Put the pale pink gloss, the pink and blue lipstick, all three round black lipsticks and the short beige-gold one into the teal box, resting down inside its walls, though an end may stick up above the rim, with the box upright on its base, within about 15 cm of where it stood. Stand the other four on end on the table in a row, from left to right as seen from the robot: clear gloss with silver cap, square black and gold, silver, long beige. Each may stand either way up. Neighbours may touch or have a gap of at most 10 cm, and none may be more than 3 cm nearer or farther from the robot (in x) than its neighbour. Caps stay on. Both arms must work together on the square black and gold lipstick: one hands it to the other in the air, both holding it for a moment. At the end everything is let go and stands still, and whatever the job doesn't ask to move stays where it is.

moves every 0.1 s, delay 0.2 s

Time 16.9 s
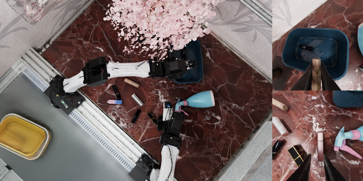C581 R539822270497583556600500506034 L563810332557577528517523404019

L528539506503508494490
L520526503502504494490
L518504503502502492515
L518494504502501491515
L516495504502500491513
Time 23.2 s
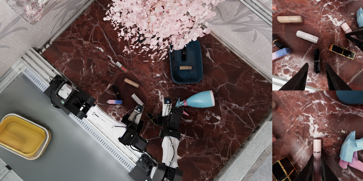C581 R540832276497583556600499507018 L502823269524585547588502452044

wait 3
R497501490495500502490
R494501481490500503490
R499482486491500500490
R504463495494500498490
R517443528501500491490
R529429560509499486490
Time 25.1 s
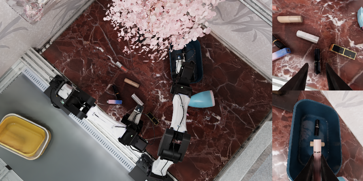C581 R563813327523576561594466506018 L501823270524585548588502452044

R519521548504498490490
R512506531504498493490
R507488518505499495515
R505478517507499496515
R504481515506499496513
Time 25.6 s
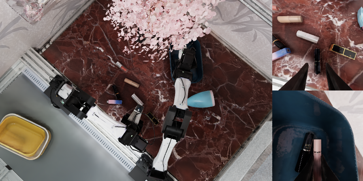C581 R573829348532572562588454508018 L501823270524585548588502452044

R503486511504499497500
R503487510504499497500
R503487510504499497500
R502489509503499498500
R501493506
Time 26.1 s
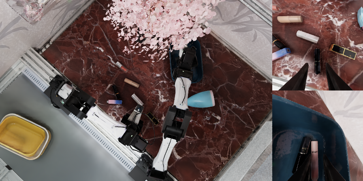C581 R574827350533570564588452507031 L501823270524585548588502452044

R500499503
R499505499
R499507498
R499506498
R499504498
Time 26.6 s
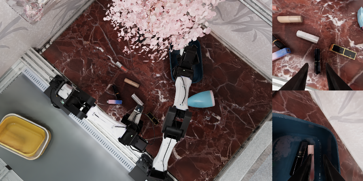C581 R574823353534566567587450506031 L501823270524585548588502452044

R499503499
R499502499
R499502499
hold
R500502499
R500501499
R500501499
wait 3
R499501495497500501500 L501502499499499500500
R498500491494500501500 L503504498498498499500
R500482487495504503500 L507511500498498499500
R502461485498507503500 L511517502497498498500
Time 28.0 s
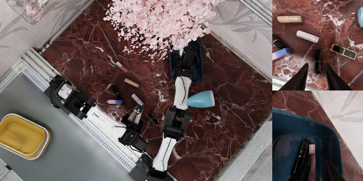C581 R574824352533568565587451507031 L501823270524585548588502452044

R504438469502515505500 L509521507498498499500
R506419452505521507500 L506523514
R507419432507526509500 L504518514499498501500
R508433420507528510500 L504512510
R507463410503529513508 L505505503
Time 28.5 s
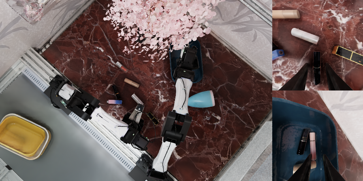C581 R573816341536575556590457501031 L502830272523585548589502454044

R509487404500530514508 L504502501
R508498403498530515511 L503501501
R506496403500529515507 L502501501
R507488416503525511505 L502501501
R508484427505522508500 L502501501
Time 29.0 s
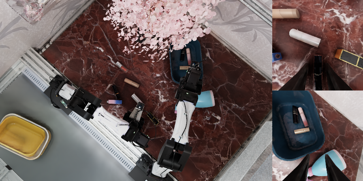C581 R574806307540581542591470471044 L503832273523585548589502454044

R505486454505515505500 L501501501499500501460
R502491473504509503500 L500501501499500501460
R499495487503505502500 L498501500500500502478
R499497491502503502500 L498501499499500501481
R499494493503502501500 L498501499499500501481
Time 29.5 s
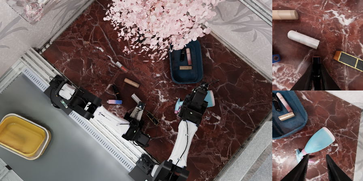C581 R578803286543583535585476452046 L504832274523584548589502454019

R499493494503502501500 L498501499499500501481
R500493494503502501500 L498501499
R500492494503502501500 L498501499
R500493495502502501500 L498501499
R500495496 L498501499
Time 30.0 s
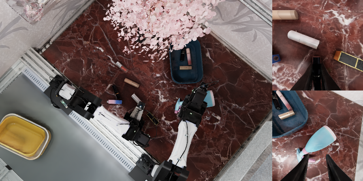C581 R577803285542584535585478452046 L504832274523584548589502454019

R500499498
hold
hold
hold
hold
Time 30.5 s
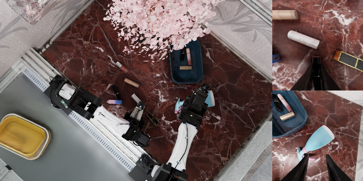C581 R577802284542583536584479450046 L504832274523584548589502454019

L493495503502499503490
L488490506503500506490
L495472506504505506490
L504454504504511505490
L533436511504521500490
L561421518502530493490
L581422532502535487490
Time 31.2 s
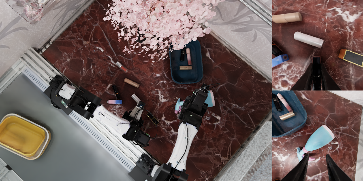C581 R577802284542584535584479450046 L502829275518586548585511449019

L591430541503537484490
L589450544505539485490
L587464543506540486490
L583471541506541486490
L583475540505541486490
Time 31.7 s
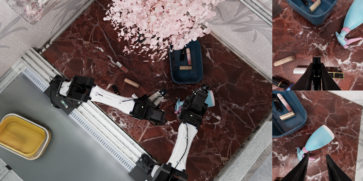C581 R577802284542584535584479450046 L525813290536586537566505425019

L584480540504540486490
L584483540504540487490
L586486543504536484490
L589486546504531480490
L574500540505522481490
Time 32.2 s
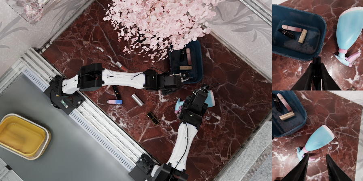C581 R577802284542584535584479450046 L554813313553583514525501403019

L558513532505513483490
L533518513504508489490
L522513501503505492490
L519494495503504491515
L519484497503502490515
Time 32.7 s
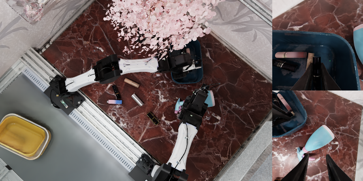C581 R577802284542584535584479450046 L572824329561579504507499400019

L518483498503501490513
L517484498503501491500
L516485498503500492500
L515485498503500492500
L514486499503500493500
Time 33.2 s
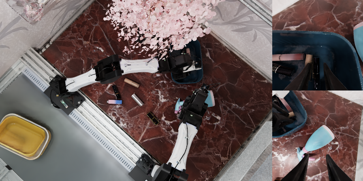C581 R577802284542584535584479450046 L573826328562578502504499400033

L512488499503500494500
L508491500502499496500
L505493502502499497500
L502496503
L500499503
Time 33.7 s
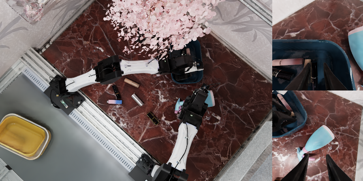C581 R577802284542584535584479450046 L577823327567574502503500400033

L499500502
hold
hold
hold
L495500500499500504500
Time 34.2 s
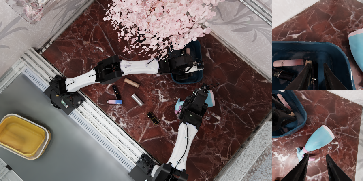C581 R577802284542584535584479450046 L577822327568573503503501400033

L490499499498500506500
R499500500 L489478503499496503500
L488459506500493500500
R491502499500498501500 L467449507500488499500
R483503499499497503500 L449437508499484497500
R458504501498490505500 L427445507499481499500
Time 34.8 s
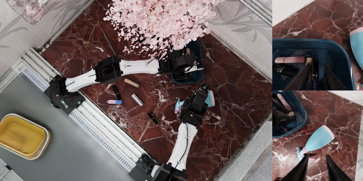C581 R577802284542584535584479450046 L576822328565576504505501400033

R434504504497484507500 L421460507499480500500
R414503506496479509500 L417481506498479503500
R407502503496477510500 L414496506497479505500
R408503501495478510500 L414500507497480506500
R409503501494478509500 L414496509497481505500
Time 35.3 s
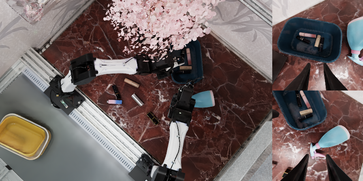C581 R558802289532586540593482467046 L545808329558579517525502403033

R409501503494477509500 L417492518497481504506
R410498507495477508500 L416494527497481505506
R409505514496476508500 L416498533496480506509
R408512517497476508500 L415503533495481508506
R409532513494476507500 L412506529494482510505
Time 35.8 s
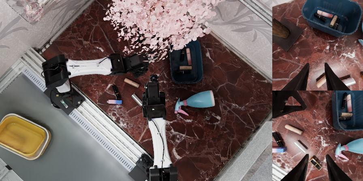C581 R521801294509590544599489501046 L512807334549583526545501411040

R410547509493476506500 L409507525492484512500
R424550504492479504500 L417496523493485509500
R436546501492483503500 L426486523494485506500
R461525502496489502500 L451484514496490502500
R478508502500494503500 L470488506497495501500
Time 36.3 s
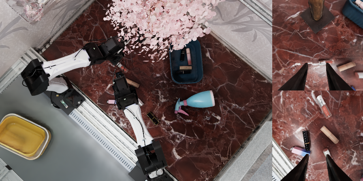C581 R489815298493593535595496531046 L483806349535587534565503424046

R490499500501496502500 L486494497497499500500
R493497499501497502500 L493495494497501500500
R494498498 L494496495
R494498498 L495495495
R495498497 L495495496
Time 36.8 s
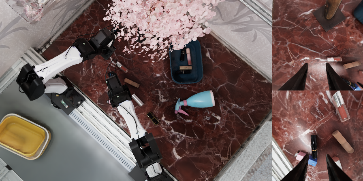C581 R480822299489594531593498538046 L472802355530588536573503431046

R495498497 L495495496
R495498497 L496495497
R496498497 L498497498
R497498498 L499499498
R499498499
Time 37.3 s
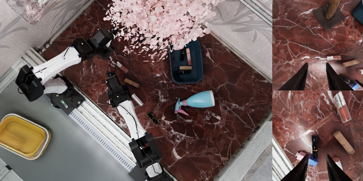C581 R479822299488594531592499539046 L471801354531588535573502431046

hold
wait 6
R499500502501502500500
R497501504503502501500
R495510505503502501500
R493518506
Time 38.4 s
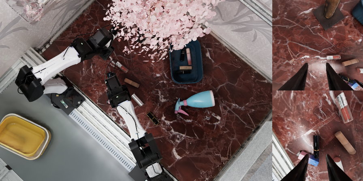C581 R479822299487594531592499540046 L470801354531589534572501431046

R496528503500502499500
R498536502497502498500
R502538499495502497500
R504537496494502497500
R504528495495502497500
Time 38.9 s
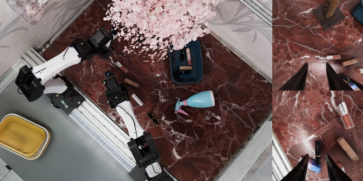C581 R476824301485592535591500541046 L470801354531589534572501431046

R504521496496502498500
R504520496496502498500
R504520495496502497500
R505520495496502497500
R505520495496502497500
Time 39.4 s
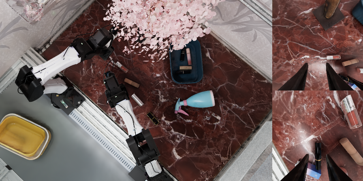C581 R476827301485593534591500541046 L470801354531589534572501431046

R504518495496502498460
R503512496497502498460
R502504499499501499474
R501503499499501499482
R501503499499501499482
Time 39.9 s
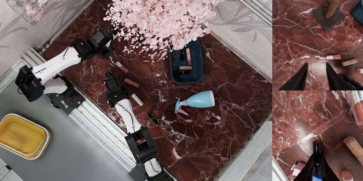C581 R476831300487594531592500540019 L470801354531589534572501431046

R501502499499500499482
R501502499
R501502499
R501502499
R501502499
R501502499
R501502499
R501502499
R501502499
R504499493497500498490
R507497487494500496490
R509479488494499497490
R510461490495498497490
